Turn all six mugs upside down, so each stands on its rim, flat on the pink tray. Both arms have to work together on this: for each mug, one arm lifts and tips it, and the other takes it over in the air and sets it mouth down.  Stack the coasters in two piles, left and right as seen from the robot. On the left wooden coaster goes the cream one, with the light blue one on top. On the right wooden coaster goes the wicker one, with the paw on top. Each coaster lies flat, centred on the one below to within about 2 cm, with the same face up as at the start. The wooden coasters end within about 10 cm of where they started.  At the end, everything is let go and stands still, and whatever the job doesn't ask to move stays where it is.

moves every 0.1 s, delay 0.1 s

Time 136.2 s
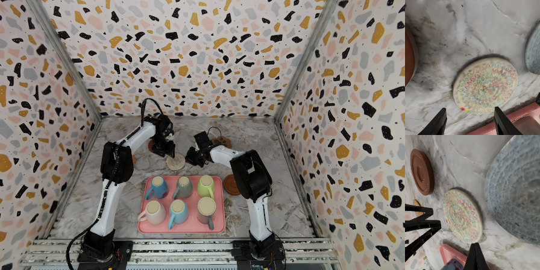C549 R483711386441577525574564480000 L459711391524597492593475474056

hold
hold
hold
hold
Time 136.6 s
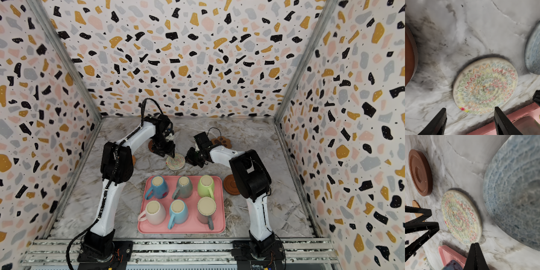C549 R483711386441576525574564479000 L459711391524597492593475474056

R503507499 L500507497
R504513499 L500514494
R505516499 L500517492
R504516501 L500514494
R503515502 L502506500504500499500
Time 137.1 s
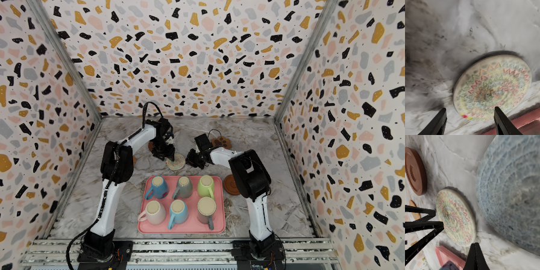C549 R483714385441577525574564479000 L458717389522597489594475475056

R502513502 L503503502505500499500
R502510501 L503503502504500499500
R502509502 L503505502
R502509502 L503507502
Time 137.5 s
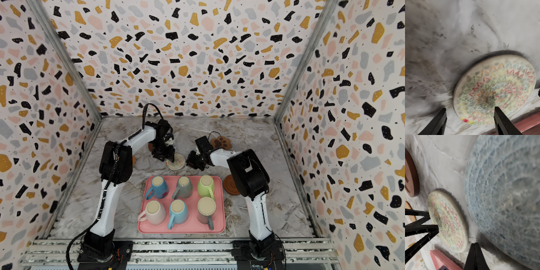C549 R484718385441576525574564479000 L458718389523597490593475474056

R501511502 L502509501
R502512501 L502511501
R502510500 L502510501
R503509499 L502510501
